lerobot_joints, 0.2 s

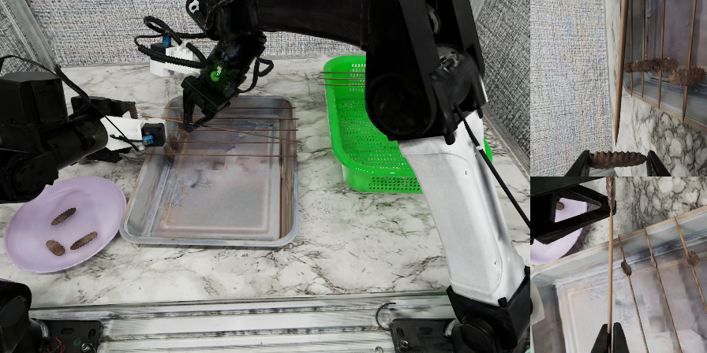R joints 41 129 118 -58 -32 -21, 329 102 130, -13 59 -80, 90 -27 -34, 2. L joints -12 72 21 28 3 87, 353 216 130, 89 -27 -37, -38 3 -93, 41. Camera -124 -39 500, 66 2 -75, 0 -100 -2
{"right_j1.pos": 41.0, "right_j2.pos": 129.3, "right_j3.pos": 117.8, "right_j4.pos": -57.8, "right_j5.pos": -32.3, "right_j6.pos": -20.5, "right_grip.pos": 2, "left_j1.pos": -12.3, "left_j2.pos": 71.6, "left_j3.pos": 21.4, "left_j4.pos": 28.0, "left_j5.pos": 3.0, "left_j6.pos": 87.4, "left_grip.pos": 45}

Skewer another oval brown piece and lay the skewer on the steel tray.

{"right_j1.pos": 41.0, "right_j2.pos": 129.3, "right_j3.pos": 117.8, "right_j4.pos": -57.9, "right_j5.pos": -32.3, "right_j6.pos": -20.5, "right_grip.pos": 0, "left_j1.pos": -13.1, "left_j2.pos": 71.6, "left_j3.pos": 21.3, "left_j4.pos": 28.2, "left_j5.pos": 2.2, "left_j6.pos": 87.0, "left_grip.pos": 44}
